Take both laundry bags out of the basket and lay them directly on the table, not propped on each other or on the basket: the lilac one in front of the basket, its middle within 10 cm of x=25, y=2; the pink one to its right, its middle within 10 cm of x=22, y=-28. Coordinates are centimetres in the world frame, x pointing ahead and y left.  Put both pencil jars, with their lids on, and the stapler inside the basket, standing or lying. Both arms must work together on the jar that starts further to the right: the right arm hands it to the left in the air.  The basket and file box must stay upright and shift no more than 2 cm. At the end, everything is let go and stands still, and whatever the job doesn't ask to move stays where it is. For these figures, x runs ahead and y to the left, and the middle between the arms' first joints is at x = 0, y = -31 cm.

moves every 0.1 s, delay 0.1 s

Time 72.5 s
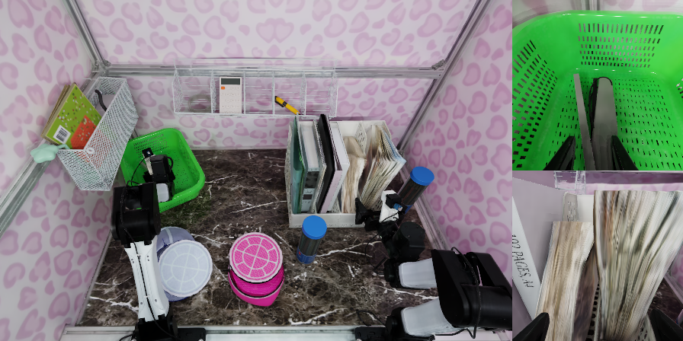C551 R590686372488505599599496512092 L398714424450548572583502556034

R538487489491505501500 L520455475
R545487487487505501500 L524433473503500501500
R548494489481505502500 L530417474504500501500
R546502491476504504500 L533416473
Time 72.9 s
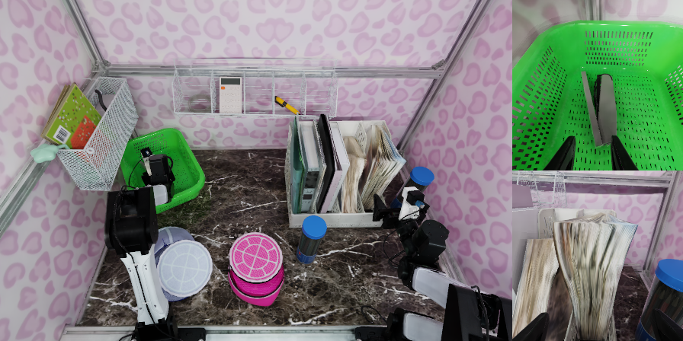C551 R603676368498505600600496502092 L402703416450547573583502556034

R544510499472504506500 L543432470499504501500
R543512504471505507500 L553450466495509501500
R540511513471506507500 L567472466493516501500
R538512518471507507500 L576486467491521501500
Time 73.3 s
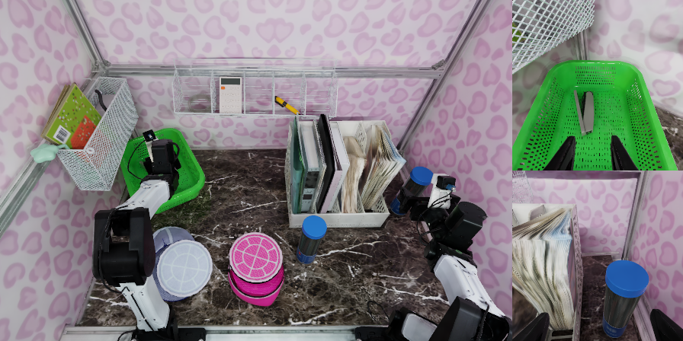C551 R620670370507523597600498494092 L417677409456542579587499549034

R533512518473507506500 L581494470492524501500
R531512515476509504500 L583494472492527502500
R521514504482507503500 L583493471494528503500
R512514497488505502500 L582492468495529503500
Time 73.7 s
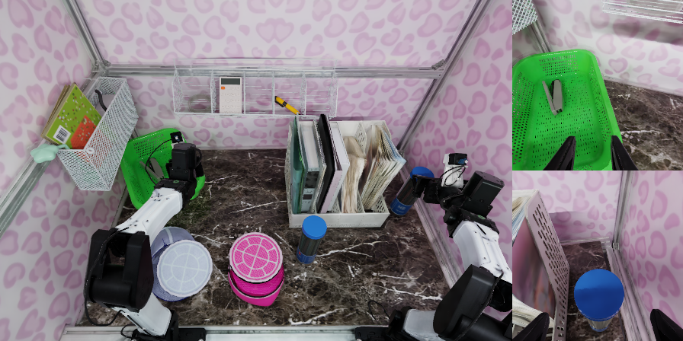C551 R632669379512545589599500487092 L446673400479547586597501523034

R504513493492503502500 L580494463495529503500
R504507495495502501500 L579496459495530503500
R504504497497501500500 L576498454496530502500
R504502498 L574500450496530502500
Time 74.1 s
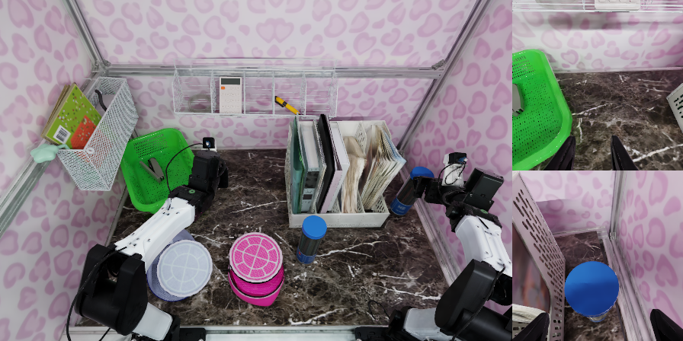C551 R632673377512550585599501485092 L472670389506550587600502492034

R504500499 L572501447496530502500
R503499500 L572501447497530503500
R502499500 L570502444497531503510
R501499500 L567504441497531503510
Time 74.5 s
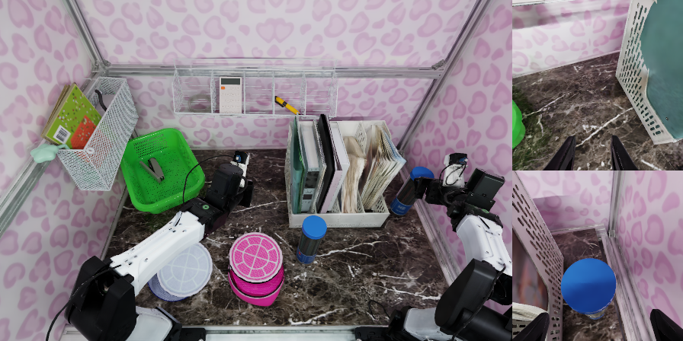C551 R633673377513551585599501485092 L493670375528552581594503465037

L562504437497531502523
L559504434497531502518
L556504432498532502529
L554505431498532502520
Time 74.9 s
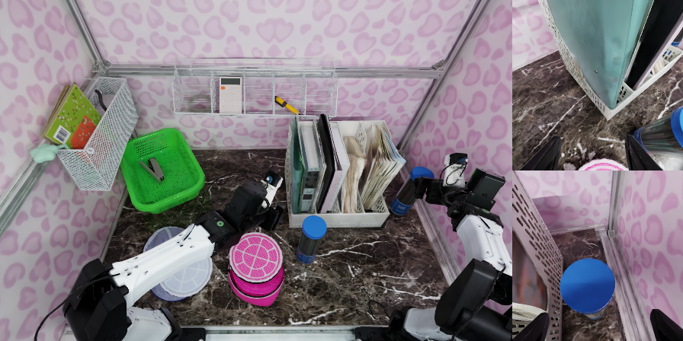C551 R633673377513551585599500485092 L514672356552555566578502437066

L544505440498527502520
L536503449498523501510
L520503469499514501506
L510502484500508501500
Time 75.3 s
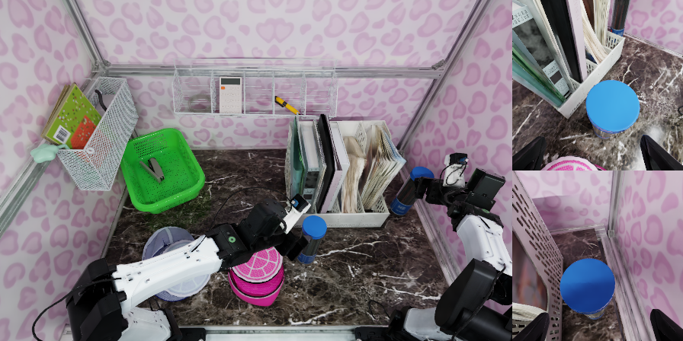C551 R633673377513551585599500485092 L529673339567556548558501419091

L504502493500504502500
L503502495500503502500
L503502495500503502500
L503502495500503501500
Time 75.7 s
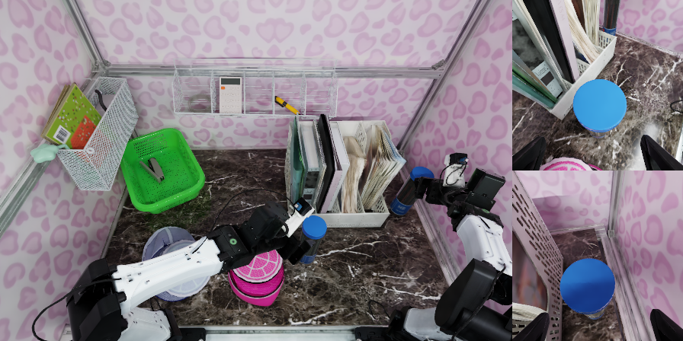C551 R633673377513551585599500485092 L530673337568556546556500417091

L503501496
L502500497
L501500498
hold
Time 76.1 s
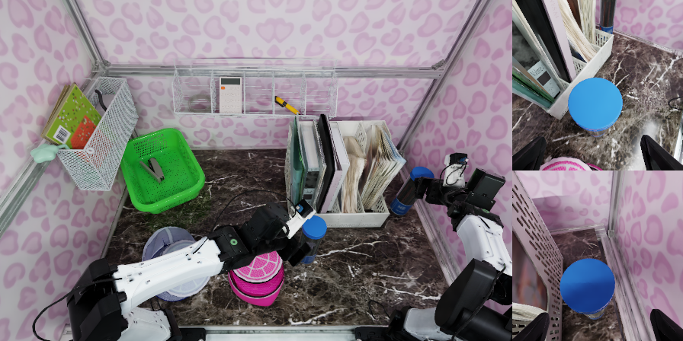C551 R633673377513551585599500485092 L530674336569557545554501416091

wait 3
R493502501
R486505502
R488515513 L508509505
R492524524 L515520510
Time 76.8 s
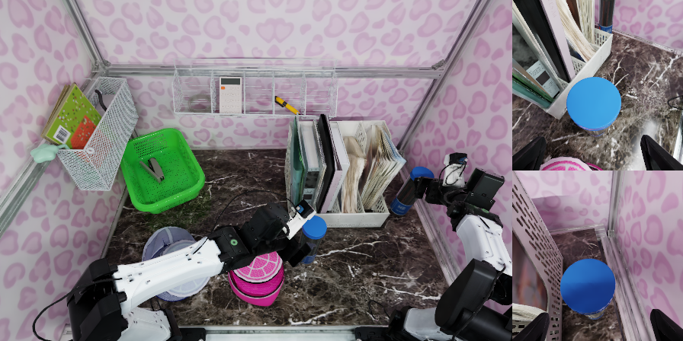C551 R631673378513551585599500485092 L530674336569557544554501416091

R498531528 L523530515
R501534528 L527533517
R501526524 L526527516502500497500
R501519522503501499500 L524522515503500496500
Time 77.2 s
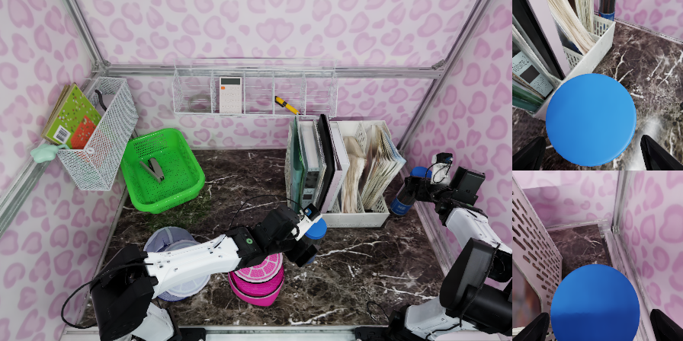C551 R632683385512554584599501486092 L536685339567561543553501416091

R500510515503501499500 L516508511503500495500
R498504509503501499500 L511498507504500495500
R497498505503501499500 L506491505503500495500
R496497503 L504492504503500496500
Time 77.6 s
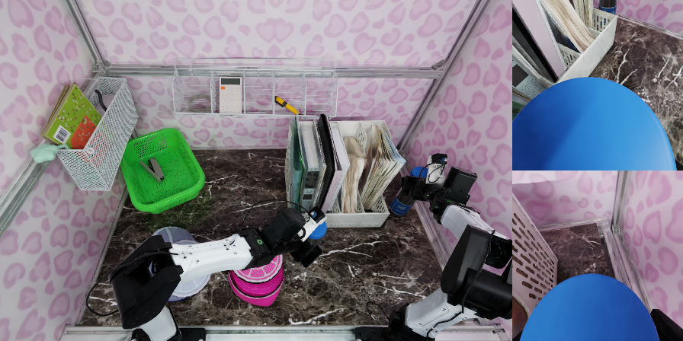C551 R633687389512553584599501485092 L540691342567560543553501415091

R496500502 L503494503502499497500
R495501501 L502495502502499497500
R496501500500500500460 L501497502501499498460
R497503499500500500460 L500499501501499499460
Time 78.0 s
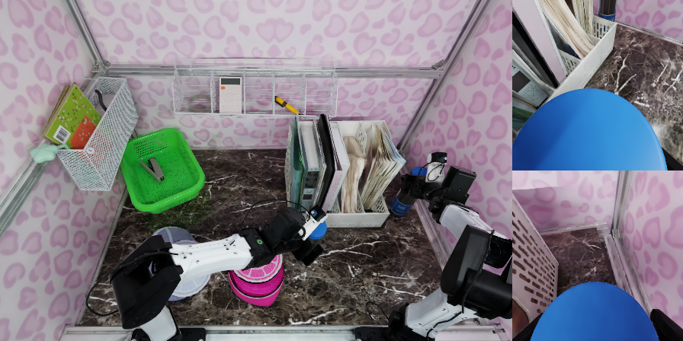C551 R632686390513551585599500485082 L541689342569558544553501415082

R499503498499500500460 L499500500500499500460
R499503498499500500460 L499501500500500500460
R499504497499500500460 L499501500500500500460
R499503498499500500460 L499501500500500500460
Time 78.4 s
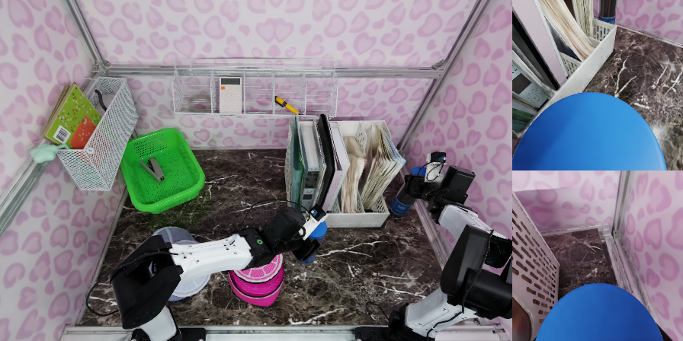C551 R632686390513550586599500485064 L541689343569557544553501415062

R499491496 L499487500
R500479494 L499473500
R500463483 L499449500
R501448475 L500425500
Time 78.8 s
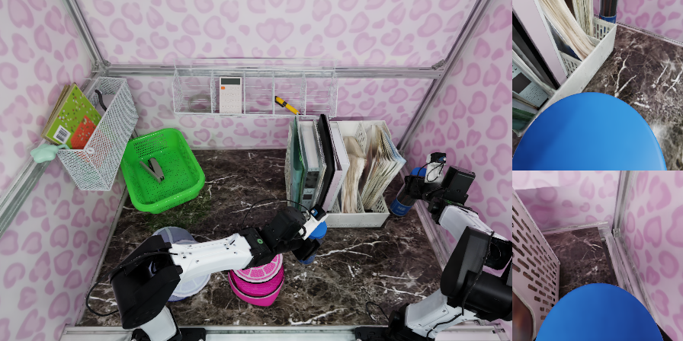C551 R631685388512554583599501484064 L541688342567560543553501415062

R501434468 L501414500502500497490
R504425464505499498490 L500417499503500495490
R503431468506498497490 L496447497501500497490
R500443472505497498490 L494474496
